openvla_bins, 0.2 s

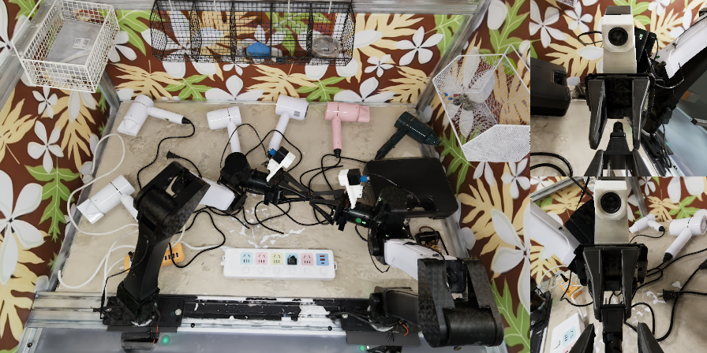R 132 60 823, -91 -29 29, 40 -47 79, 35. L 98 47 829, 93 28 -24, -35 49 -79, 24. Camera 898, -1 -52 -86

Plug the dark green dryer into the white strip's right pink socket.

128 128 128 128 128 128 0 128 128 127 128 128 128 0
